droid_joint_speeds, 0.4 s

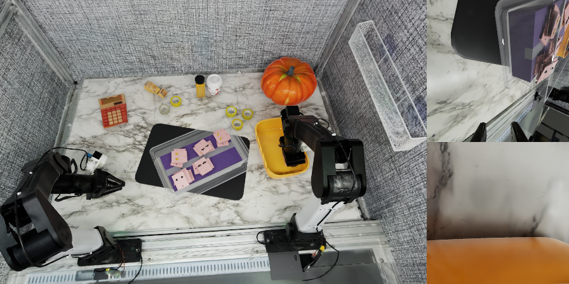R joints -2 101 60 -48 13 83, 297 -353 22, 1 -22 -98, -100 -7 1, 64. L joints 26 83 46 -73 47 25, 194 266 101, 12 -76 -64, 12 -63 77, 24. Camera -87 -25 889, 47 -3 -88, -6 -100 0

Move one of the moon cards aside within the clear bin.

[-0.01, -0.18, 0.39, -0.57, -0.02, -0.09, 0.32, 0.00, 0.00, 0.00, 0.00, 0.00, 0.00, 0.73]
